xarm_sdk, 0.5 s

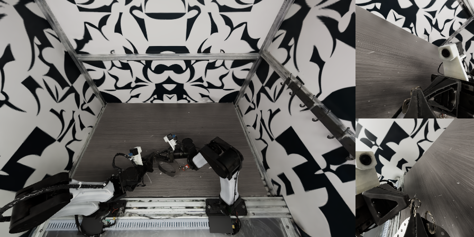R 243 45 98, -2 99 -12, 66 -8 -75, 2. L 237 78 117, 87 -44 -20, -27 -79 55, 2. Camera -54 -53 802, 63 -1 -78, -1 -100 1
right.set_servo_cartesian([243.0, 44.6, 98.4, -99.1, -40.7, 6.9])
right.set_gripper_position(15)
left.set_servo_cartesian([237.3, 77.8, 117.1, 110.3, -54.0, 46.5])
left.set_gripper_position(16)

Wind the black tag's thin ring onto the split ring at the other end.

right.set_servo_cartesian([240.2, 44.3, 113.3, -97.3, -41.1, 6.1])
right.set_gripper_position(0)
left.set_servo_cartesian([234.2, 79.3, 125.2, 105.5, -53.8, 50.6])
left.set_gripper_position(0)
